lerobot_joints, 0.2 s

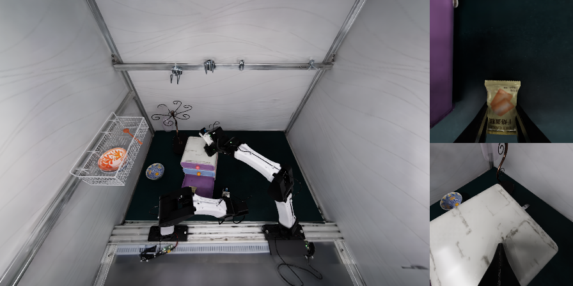R joints 46 120 116 -39 0 0, 403 106 240, 51 52 -68, 71 -70 0, 0. L joints -79 105 58 -39 -25 -71, 131 9 20, 42 2 -91, -10 -99 -7, 35. Camera -111 63 903, 64 -1 -77, -1 -100 0
{"right_j1.pos": 45.6, "right_j2.pos": 119.6, "right_j3.pos": 115.7, "right_j4.pos": -39.1, "right_j5.pos": -0.1, "right_j6.pos": -0.2, "right_grip.pos": 0, "left_j1.pos": -79.2, "left_j2.pos": 105.4, "left_j3.pos": 58.2, "left_j4.pos": -38.7, "left_j5.pos": -25.4, "left_j6.pos": -71.1, "left_grip.pos": 40}

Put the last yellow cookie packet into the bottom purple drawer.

{"right_j1.pos": 45.7, "right_j2.pos": 120.4, "right_j3.pos": 115.6, "right_j4.pos": -39.2, "right_j5.pos": 0.1, "right_j6.pos": -0.1, "right_grip.pos": 0, "left_j1.pos": -76.9, "left_j2.pos": 98.3, "left_j3.pos": 60.7, "left_j4.pos": -46.9, "left_j5.pos": -37.4, "left_j6.pos": -64.5, "left_grip.pos": 35}
